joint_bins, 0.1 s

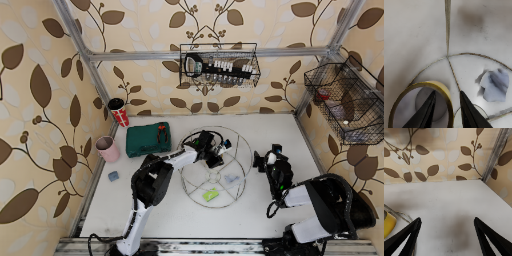R joints 3 86 13 60 11 4, 359 -314 116, 96 -13 -23, -14 -99 -4, 93. L joints -41 133 99 -22 21 28, 394 -108 46, 16 -62 -77, -97 -25 0, 39. Camera -107 42 879, 66 -3 -75, -9 -100 -4

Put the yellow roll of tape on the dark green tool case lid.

128 128 128 128 128 128 255 128 128 128 128 128 129 67
